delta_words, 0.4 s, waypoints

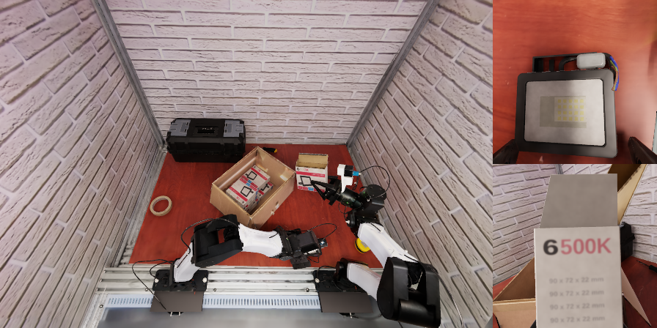R 274 618 422, -82 -5 57, 54 24 80, 38. L 243 860 244, 50 83 24, 17 18 -97, 92. Camera 893, 1 78 63, 100 -2 0

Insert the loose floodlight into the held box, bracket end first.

R left 1 tipaway 0 close 3 L right 4 down 1 away 2 tipright 1 open 1
